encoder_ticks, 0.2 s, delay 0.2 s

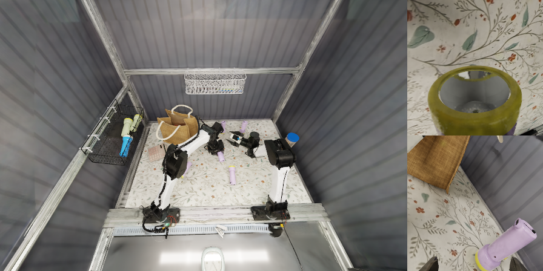R joints 5 123 56 58 -47 -43, 485 -131 106, 60 80 -11, 69 -43 58, 56. L joints -39 127 112 -61 21 -48, 344 -48 102, -5 -42 -91, 12 -90 41, 35. Camera -133 62 875, 63 0 -77, -2 -100 -1
2105,3449,2682,2712,1512,1557,56,1602,3491,3325,1353,2285,1501,35

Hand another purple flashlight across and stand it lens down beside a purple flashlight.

2116,3302,2463,2851,1351,1168,61,1686,3532,3404,1421,2471,1484,19
